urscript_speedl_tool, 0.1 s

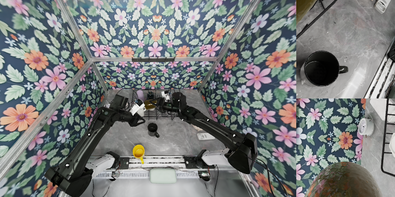R 32 508 365, -86 30 40, 37 92 10, 67. L -40 521 252, 74 66 13, 52 -43 -74, 38. Camera 801, 0 77 63, 100 0 0

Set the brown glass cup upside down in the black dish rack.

speedl(in_tool([0.034, 0.031, 0.046, -0.63, -0.04, -0.17]), a=5) # right
rq_move(184) # right
speedl(in_tool([-0.092, 0.017, 0.025, 0.31, -0.43, 0.05]), a=5) # left
rq_move(149) # left
